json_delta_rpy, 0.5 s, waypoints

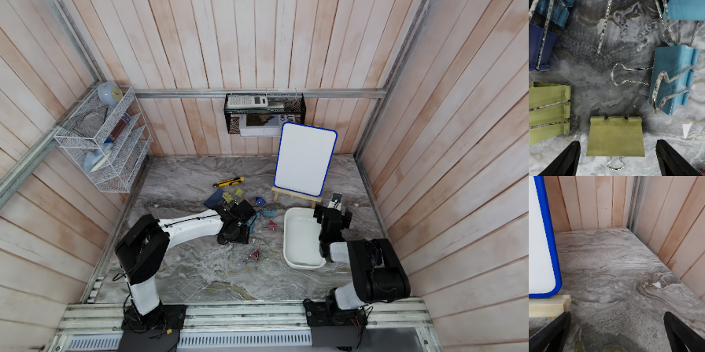R 367 -356 97, 87 -38 -32, -37 -92 10, 95. L 270 48 30, 21 -2 -98, -13 -99 -1, 69. Camera -115 -60 895, 63 -1 -78, -2 -100 0

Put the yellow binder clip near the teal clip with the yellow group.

{"left": {"position": {"x": 0.3, "y": 2.5, "z": -13.0}, "rotation": {"roll": -0.1, "pitch": -0.9, "yaw": 0.1}, "grip": 0.11}}
